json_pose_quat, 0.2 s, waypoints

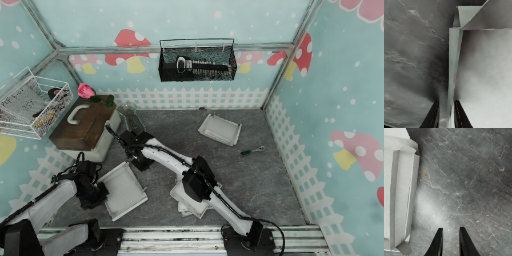R 293 141 78, 12 15 -98, 79 -61 0, 20. L 144 326 17, -1 -1 -100, 65 -76 0, 16. Camera -53 -79 796, 62 0 -78, 0 -100 0
{"right": {"position": [0.293, 0.141, 0.078], "rotation": [0.041, -0.894, -0.438, -0.089], "gripper": 0.020}, "left": {"position": [0.144, 0.326, 0.017], "rotation": [0.004, 0.938, 0.347, -0.008], "gripper": 0.016}}

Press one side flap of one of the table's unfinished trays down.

{"right": {"rotation": [0.042, -0.894, -0.437, -0.089], "gripper": 0.019}, "left": {"position": [0.149, 0.323, 0.019], "rotation": [0.001, 0.937, 0.350, -0.007], "gripper": 0.008}}
